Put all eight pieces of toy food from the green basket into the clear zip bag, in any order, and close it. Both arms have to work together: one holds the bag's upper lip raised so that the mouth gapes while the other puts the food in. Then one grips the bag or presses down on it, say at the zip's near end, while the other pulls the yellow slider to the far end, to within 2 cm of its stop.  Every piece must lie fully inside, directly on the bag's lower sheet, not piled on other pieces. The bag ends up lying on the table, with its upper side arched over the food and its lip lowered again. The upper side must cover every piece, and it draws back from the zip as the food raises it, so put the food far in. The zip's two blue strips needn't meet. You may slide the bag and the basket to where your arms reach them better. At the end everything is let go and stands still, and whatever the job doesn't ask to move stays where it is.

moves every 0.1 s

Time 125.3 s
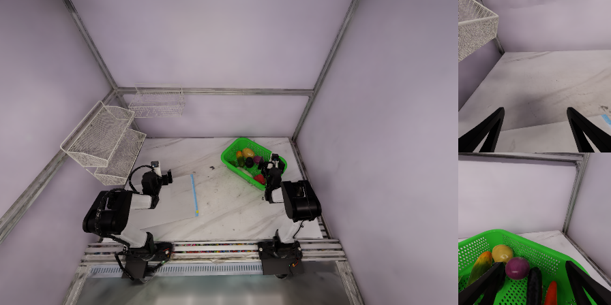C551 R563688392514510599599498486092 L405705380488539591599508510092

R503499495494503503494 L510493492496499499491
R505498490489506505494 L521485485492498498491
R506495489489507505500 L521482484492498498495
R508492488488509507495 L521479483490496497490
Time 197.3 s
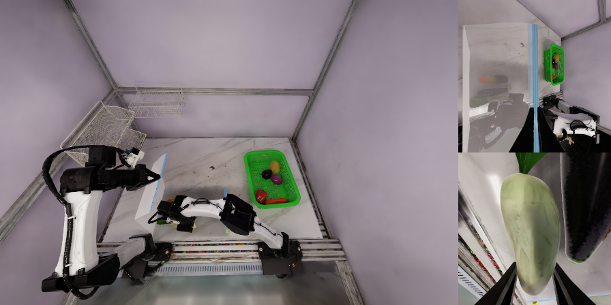C551 R453721308502600500512500599049 L433642332559569542575434502003

R502463500
R514449502498498500500
R529444504497497500500
R548443505496495498500
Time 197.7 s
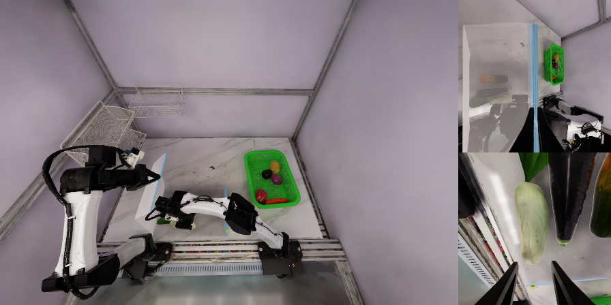C551 R456710309502600500510500599049 L433642332559569542575434502003

R556439507496494500500
R556448507495493501500
R552460505495492501500
R547472504495492500500
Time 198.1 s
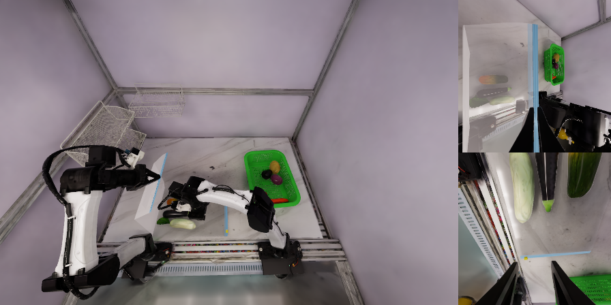C551 R471694314501600497506503600049 L433642332559569542575434502003

R546483505495492499500
R547488507495492500500
R548489508495492501500
R547490509495492502500
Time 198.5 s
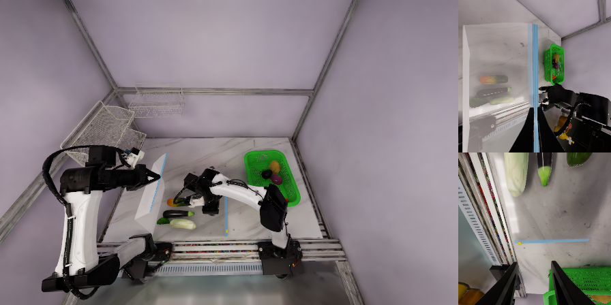C551 R485692319504600494502506600049 L433642332559569542575434502003

R545491509496492502500
R545493508495491502500
R531495502496493502500
R531495502496493502500
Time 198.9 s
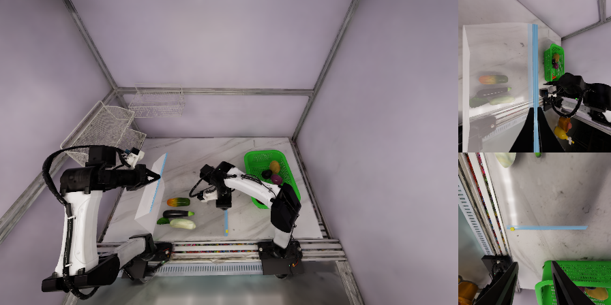C551 R498691324504600491498509600049 L433642332559569542575434502003

R534496503496492502500
R542496505495492502500
R547495509496493502500
R546495508496492502500
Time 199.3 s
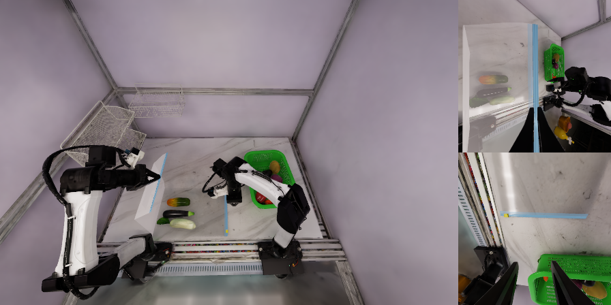C551 R510690329503599489494511599049 L433642332559569542575434502003

R545495505495490501500
R545496505495490501500
R546497504495490500500
R547497504495490500500
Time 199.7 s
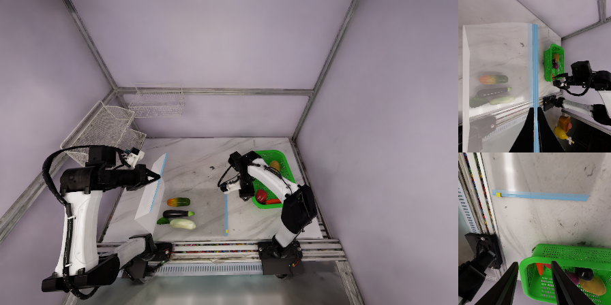C551 R523690335503599486490514599049 L433642332559569542575434502003

R547497504495489500500
R547497504495489500500
R547498503495489499500
R547498503495489499500
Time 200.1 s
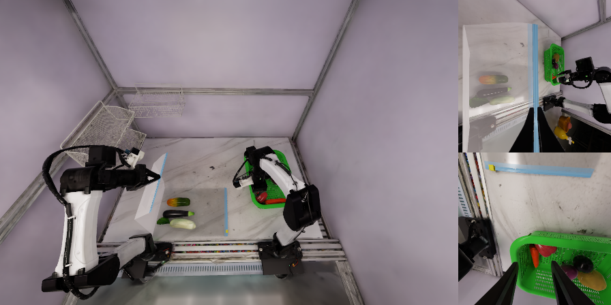C551 R538690340503599484485516598049 L433642332559569542575434502003

R546498503495489498500
R546498504494489498500
R545498506494489498500
R545499508494489498500
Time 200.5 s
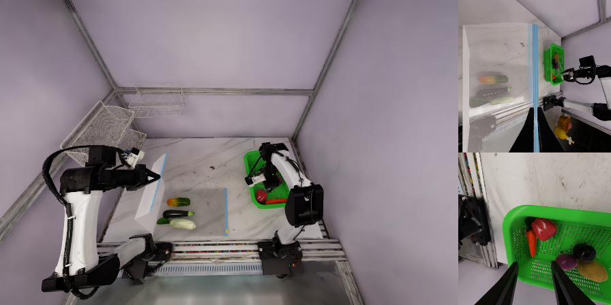C551 R552689345504598483480518596049 L433642332559569542575434502003

R545500507493489498500
R543507504493490499500
R540514500493490499500
R536519498493491499500
